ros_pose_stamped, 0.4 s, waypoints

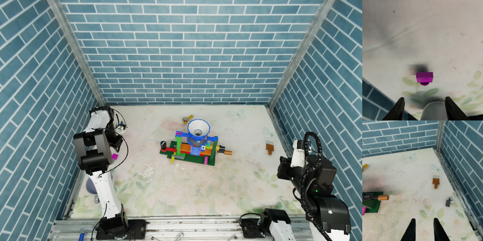R 186 -340 290, 83 -17 -53, -20 -98 0, 23. L 365 410 75, -18 7 -98, -34 -94 0, 54. Camera -126 62 903, 64 -1 -77, -1 -100 1
right_pose: {position: {x: 0.1861, y: -0.3402, z: 0.2898}, orientation: {x: 0.870, y: -0.085, z: 0.483, w: 0.050}}
right_gripper: {position: 0.0232}
left_pose: {position: {x: 0.3648, y: 0.4102, z: 0.0745}, orientation: {x: -0.980, y: 0.173, z: 0.095, w: 0.019}}
left_gripper: {position: 0.0540}

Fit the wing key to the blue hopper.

right_pose: {position: {x: 0.1860, y: -0.3402, z: 0.2909}, orientation: {x: 0.869, y: -0.085, z: 0.484, w: 0.050}}
right_gripper: {position: 0.0237}
left_pose: {position: {x: 0.3562, y: 0.4127, z: 0.0224}, orientation: {x: -0.980, y: 0.168, z: 0.104, w: 0.014}}
left_gripper: {position: 0.0545}
